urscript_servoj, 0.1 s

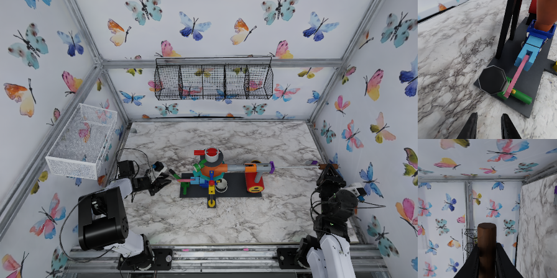R joints -22 32 11 22 -4 90, 269 -401 229, 95 -32 0, 0 0 -100, 20. L joints 16 88 38 -16 57 62, 304 249 83, 44 -75 -50, -86 -51 1, 29. Camera -114 60 881, 63 0 -77, -1 -100 0
servoj([-0.3828, 0.5657, 0.1888, 0.3834, -0.0634, 1.5661]) # right
rq_move(199) # right
servoj([0.2866, 1.5374, 0.6568, -0.2783, 0.9995, 1.0790]) # left
rq_move(176) # left

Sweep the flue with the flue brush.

servoj([-0.3211, 0.5390, 0.1949, 0.3303, 0.0128, 1.5652]) # right
rq_move(231) # right
rq_move(175) # left
